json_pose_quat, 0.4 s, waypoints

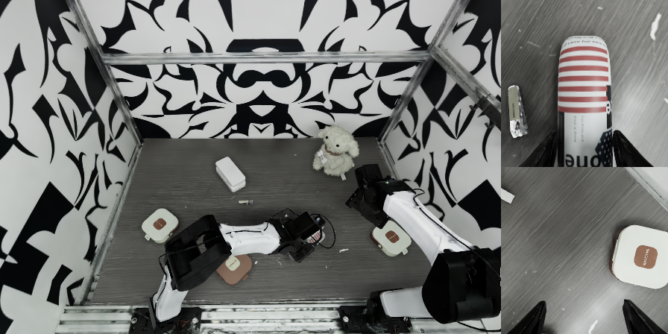R 297 -331 123, 29 -30 -91, -71 -70 0, 74. L 218 -115 34, 26 -42 -87, -85 -53 1, 50. Camera -122 67 885, 63 -1 -78, -1 -100 1
{"right": {"position": [0.297, -0.331, 0.123], "rotation": [0.085, 0.901, -0.377, 0.198], "gripper": 0.074}, "left": {"position": [0.218, -0.115, 0.034], "rotation": [0.126, 0.847, -0.466, 0.221], "gripper": 0.050}}

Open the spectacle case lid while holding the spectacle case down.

{"right": {"position": [0.297, -0.331, 0.124], "rotation": [0.085, 0.902, -0.374, 0.200], "gripper": 0.075}, "left": {"position": [0.224, -0.086, 0.037], "rotation": [0.162, 0.747, -0.614, 0.195], "gripper": 0.008}}
